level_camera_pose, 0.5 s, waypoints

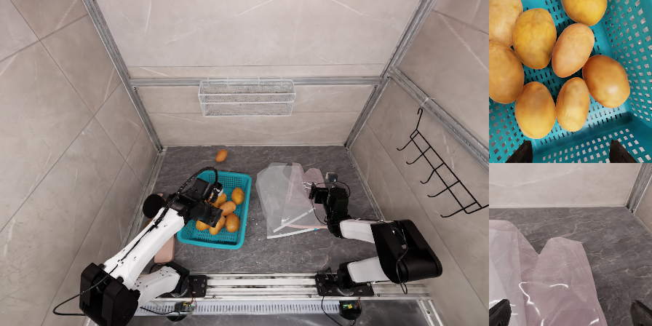R 357 757 504, 13 32 94, 99 -5 -12, 92. L -132 725 350, 18 92 34, 89 0 -45, 59. Camera 879, 0 76 65, 100 1 0
R589689376513532594599495488092 L467681338518592534589500455059

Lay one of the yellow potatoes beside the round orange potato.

L466682331516594531589500454059
